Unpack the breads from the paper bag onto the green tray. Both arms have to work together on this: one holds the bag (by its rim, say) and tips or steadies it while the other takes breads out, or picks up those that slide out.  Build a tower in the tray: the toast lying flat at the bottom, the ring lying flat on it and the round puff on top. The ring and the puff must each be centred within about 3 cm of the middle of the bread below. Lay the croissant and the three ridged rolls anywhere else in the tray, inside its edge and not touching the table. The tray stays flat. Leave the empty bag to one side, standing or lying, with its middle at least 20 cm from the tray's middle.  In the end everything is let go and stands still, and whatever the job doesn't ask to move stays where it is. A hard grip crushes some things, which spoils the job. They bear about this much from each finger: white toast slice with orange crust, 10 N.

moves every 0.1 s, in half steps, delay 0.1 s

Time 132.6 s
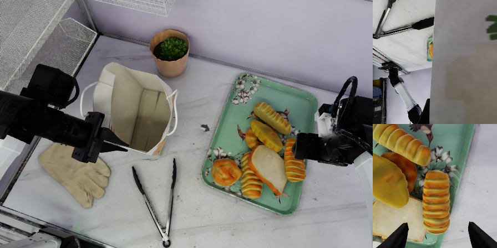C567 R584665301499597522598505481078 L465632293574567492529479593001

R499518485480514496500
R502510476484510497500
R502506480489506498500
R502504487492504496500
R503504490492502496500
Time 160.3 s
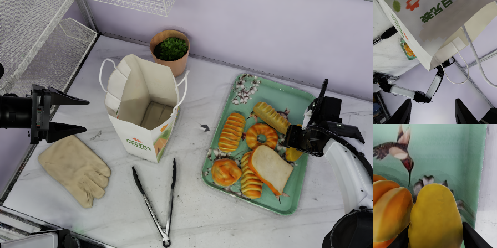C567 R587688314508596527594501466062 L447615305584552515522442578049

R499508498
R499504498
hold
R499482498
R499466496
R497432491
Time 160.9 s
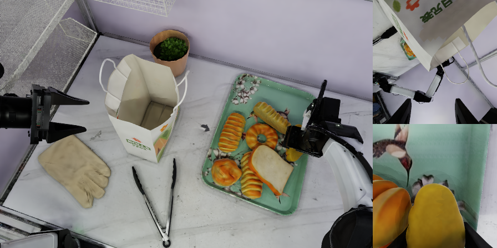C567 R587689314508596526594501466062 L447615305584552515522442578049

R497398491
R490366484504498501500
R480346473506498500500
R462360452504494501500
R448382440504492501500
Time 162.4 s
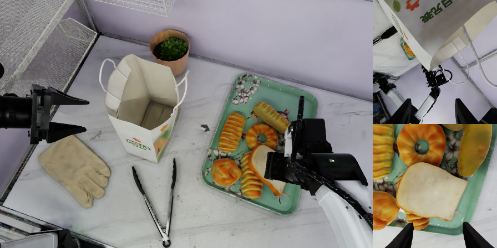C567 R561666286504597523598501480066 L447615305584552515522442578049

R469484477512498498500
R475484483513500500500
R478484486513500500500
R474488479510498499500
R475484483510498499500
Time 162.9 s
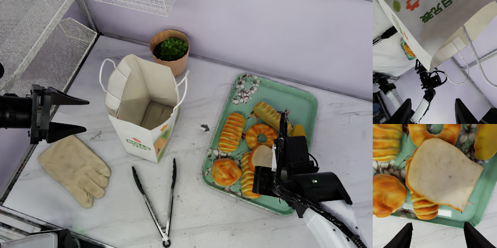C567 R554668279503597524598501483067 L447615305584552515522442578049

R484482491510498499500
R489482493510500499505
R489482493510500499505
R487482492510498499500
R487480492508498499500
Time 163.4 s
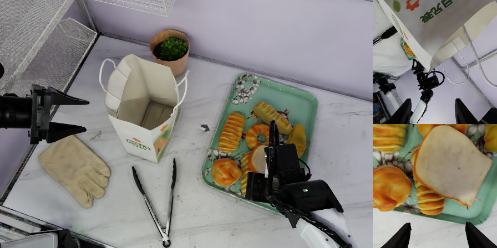C567 R550670276503597525599501484071 L447615305584552515522442578049

R489480491508498499500
R491482492508500499500
R494480494508500499500
R497478499508500499500
R501478502508500499500
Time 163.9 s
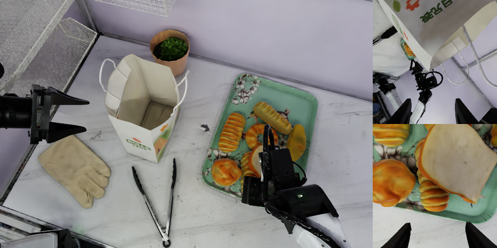C567 R548671275503597525599501485071 L447615305584552515522442578049

R501478502508500499500
R501478502508500499500
R500480500506500500500
R500488500
hold
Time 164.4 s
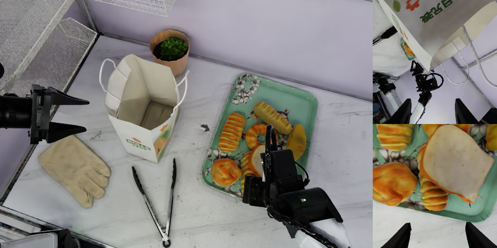C567 R548668275503596528599501485071 L447615305584552515522442578049

hold
hold
R497530503508498499500
R496558508514498497500
R496552508514498497500
R495544523519498500500
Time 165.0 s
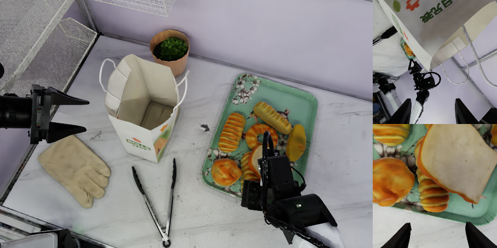C567 R548674273504596529599500486071 L447615305584552515522442578049

R495534535523500500500
R496540531522500501500
R495536529517498500500
R496530531515500501500
R496528527511500501500
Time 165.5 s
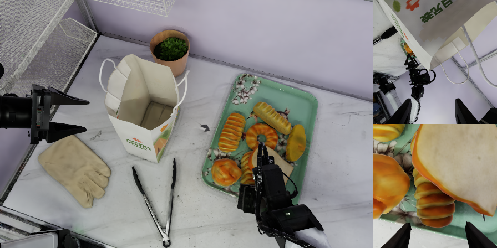C567 R548682275504593537599501487071 L447615305584552515522442578049

R498524520
R499524515
R500524513
R501528510
R501532508
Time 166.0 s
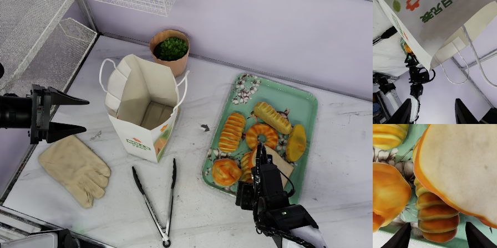C567 R547685277504591541599502487071 L447615305584552515522442578049

R501530508
R503524508
R502518506
R501514504499500498495
R503514503497500499495
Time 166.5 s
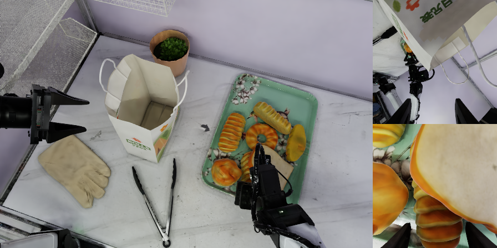C567 R547687278504591541599502487071 L447615305584552515522442578049

R503514501497500499494
R503514501497500499494
R501512502497500499494
R501506502500500500494
R501502502500498500494
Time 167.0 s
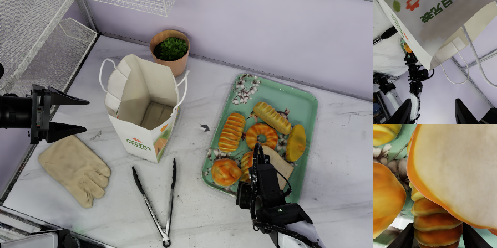C567 R547689278504592540599501486061 L447615305584552515522442578049

R501500502500498500494
R501500502500500500494
R500500500500500500494
R500500500500500500494
R500500500500500500494
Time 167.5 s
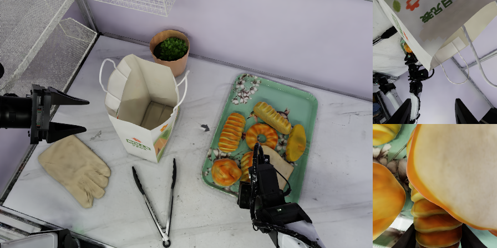C567 R547689278504592540599501487054 L447615305584552515522442578049

R500500500500500500495
R500500500500500500495
R500500500500500500507
hold
hold
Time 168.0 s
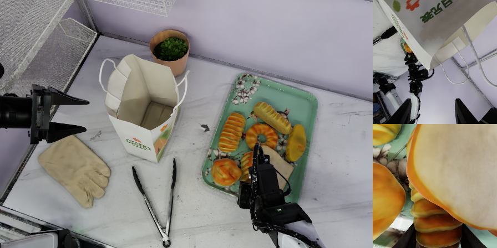C567 R547689278504592540599501487053 L447615305584552515522442578049

hold
R499488492490500501500
R499474484478500503500
R496464470472498503500
R494460458468498505500
R496470438472500503500
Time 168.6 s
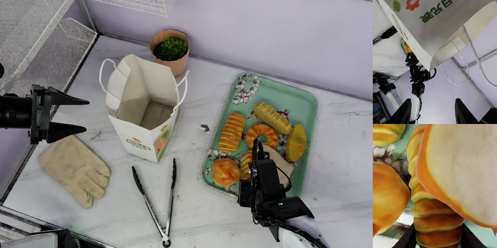C567 R547686278504594534599501487053 L447615305584552515522442578049

R496474427476500504500
R495468425482500504500
R495464425487502505500
R493468424489502504500
R492474420487502505500
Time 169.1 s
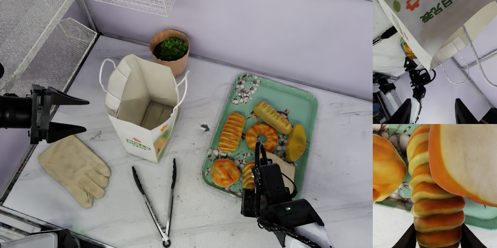C567 R547681268503597524599500487053 L447615305584552515522442578049

R492474420489502504500
R493470424489502504500
R494444441498502501500
R498418456506502500500
R513404494516500499500
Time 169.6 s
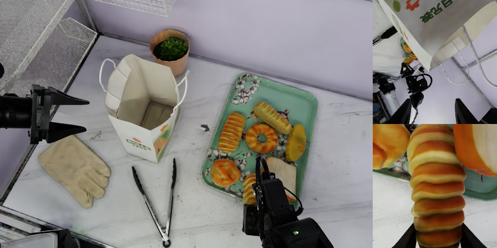C567 R545675258502598522599501488053 L447615305584552515522442578049

R528396533522498497500
R542424560520494495500
R551454567513490495500
R551480569507486496500
R528488552506486498500
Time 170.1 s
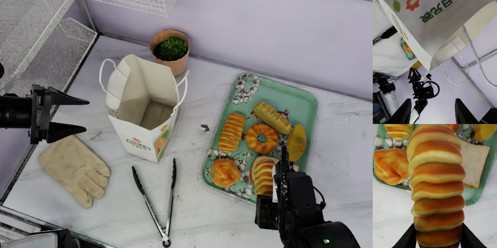C567 R551662265503594533599501489053 L447615305584552515522442578049

R523480560510484499500
R524474570513482502500
R536474587513482502500
R528476569513486502500
R523478566513484502500
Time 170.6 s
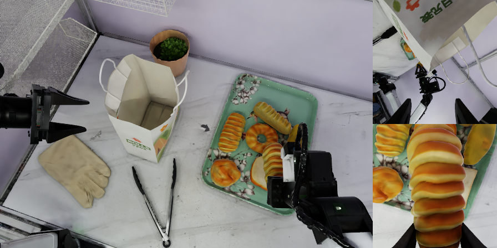C567 R560662277503594535600499495053 L447615305584552515522442578049

R523476568513482502500
R534474586513482502500
R525476567513486502500
R525478566513484502500
R527480567511480502500
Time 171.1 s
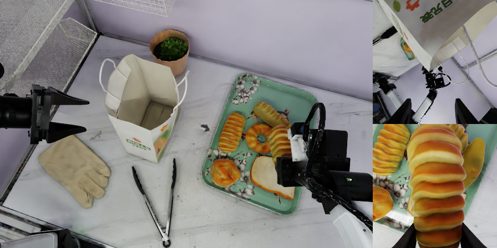C567 R566662289501592538600498501053 L447615305584552515522442578049

R537480584513478502500
R528484564511482502500
R525486561510480503500
R527484565510476503500
R538484580510472503500
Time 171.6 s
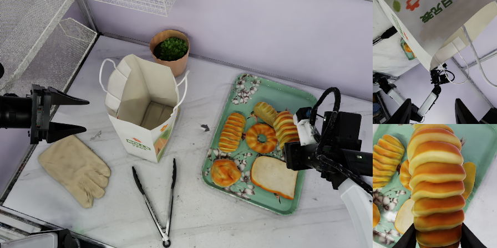C567 R574662302497591542599498511053 L447615305584552515522442578049

R526490552507478502500
R522494545503476503500
R521494550503474503500
R533490571505472502500
R526494546503478503500
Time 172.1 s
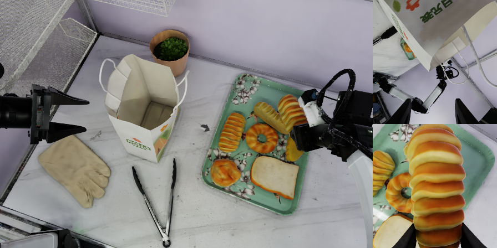C567 R582663317493589545597495524053 L447615305584552515522442578049

R522504539501480504500
R514506540502480506500
R516504554506482504500
R513504538504486505500
R507506525500490506500
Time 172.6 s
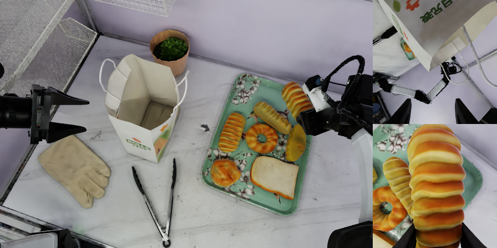C567 R589666329491588547594492533053 L447615305584552515522442578049

R501502523503492508500
R500500523504494507500
R500502517503496508500
R500500517502496506500
R501496515502496506500
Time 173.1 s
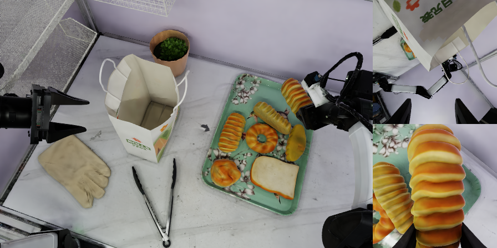C567 R591669334490587548593492535053 L447615305584552515522442578049

R499496511502498506500
R499498509503498508500
R499498509503498508500
R499496509503498508500
R498492505502498506500
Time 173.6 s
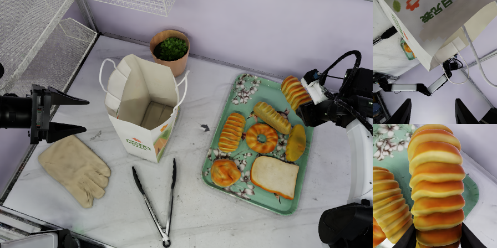C567 R592671338490587549593491536053 L447615305584552515522442578049

R496490499500498506500
R495488498500498506500
R495488498500498506500
R494492496500498506500
R494494496500498506500
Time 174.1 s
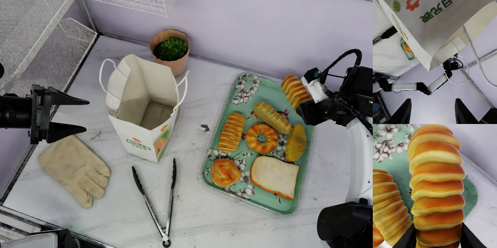C567 R592670338489586549593491536053 L447615305584552515522442578049

R497496497
R497496499
R498496501
R499496503
hold
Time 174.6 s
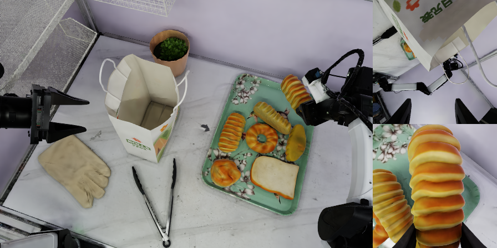C567 R592670338487586549593494536053 L447615305584552515522442578049

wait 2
R501526504498500501500
R504550505494500500500
R504548505
R504558507
R505548509497500499500
R506540511
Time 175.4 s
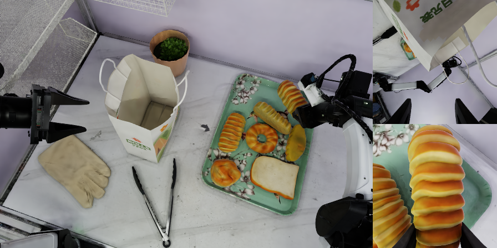C567 R592677338485588545593497537053 L447615305584552515522442578049

R508534510
R506536506497500499500
R506536504
R506532504
R506522504
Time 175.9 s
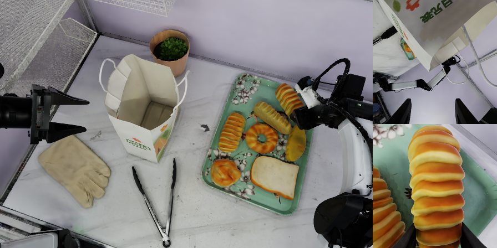C567 R592683339485589544593497537053 L447615305584552515522442578049

R504518505
R503524501
R504526499
R503518501
R504506505
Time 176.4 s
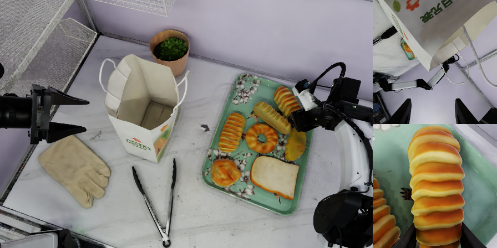C567 R592688339485589543593498537053 L447615305584552515522442578049

R504498505
R503498503504500499514
R503498501504500499513
R504498501502500499508
R502496499
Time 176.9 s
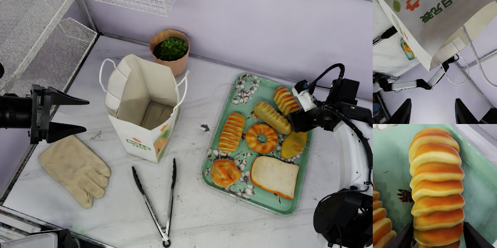C567 R592689339485589544593497537065 L447615305584552515522442578049

R503490501
R503492501
R502492499
R502492499
R500490500
R501486502
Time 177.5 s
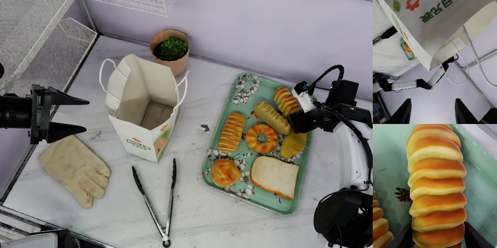C567 R593690339485589543593498537065 L447615305584552515522442578049

R501486502
R501486502
R501486502
R501488502
R501490502
R500494500
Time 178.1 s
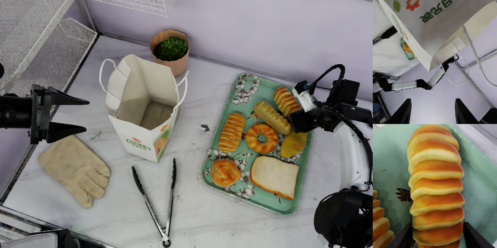C567 R593689339485589544593497537065 L447615305584552515522442578049

hold
R501482497
R502466493502500499500
R504436486504500499500
R504414482506500498500
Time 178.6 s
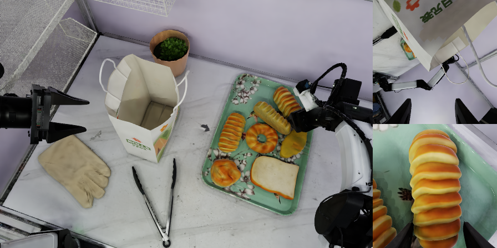C567 R593686339485588545593496537065 L447615305584552515522442578049

R498400471504506499500
R492400465498510501500
R467422448485530505500
R446446436469550509500
R430482427460568512500
